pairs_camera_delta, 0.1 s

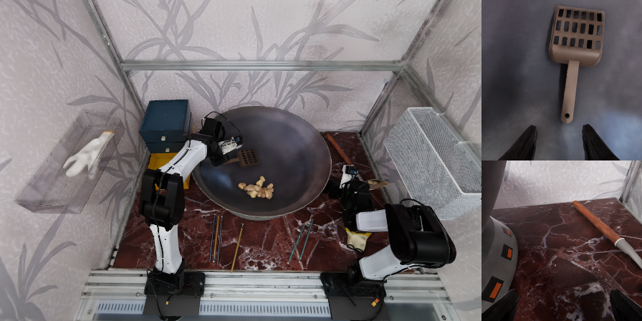R 404 82 929, 5 -50 86, 100 9 0, 88. L -80 -19 951, 22 16 96, 42 87 -25, 44. Camera 881, -1 -60 -80

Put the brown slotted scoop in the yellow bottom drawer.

R: position x=+0 y=+0 z=+0 | L: position x=+14 y=+4 z=+9 rotation rx=-2.1 ry=-0.3 rz=+2.2 grip=-1
